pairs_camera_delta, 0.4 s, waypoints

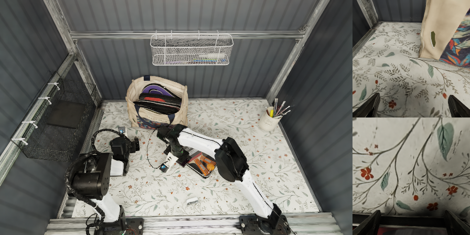R 7 223 939, 3 64 77, -78 -47 42, 85. L -269 117 975, -13 -42 90, 99 -7 11, 91. Camera 893, -1 -63 -78

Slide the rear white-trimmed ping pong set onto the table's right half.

R: position x=+37 y=-29 z=+30 rotation rx=+0.1 ry=+5.0 rz=+7.3
